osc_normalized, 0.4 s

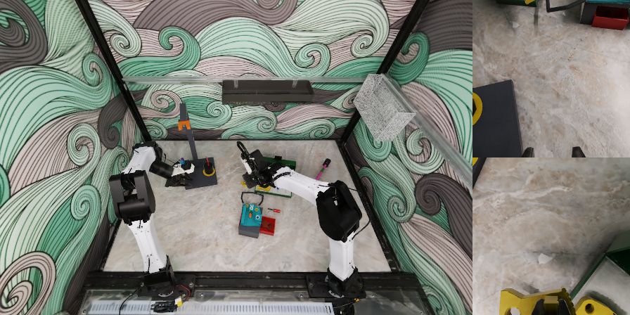R 413 -8 96, 51 24 -83, 49 -87 4, 10. L 370 258 127, -2 -74 -67, -100 4 -1, 29. Camera -123 49 879, 64 1 -77, 0 -100 0

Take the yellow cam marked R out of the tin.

[-0.082, 0.228, -0.034, 0.002, -0.006, 0.423, 0.93, 0.000, 0.000, 0.000, 0.000, 0.000, 0.000, 0.36]
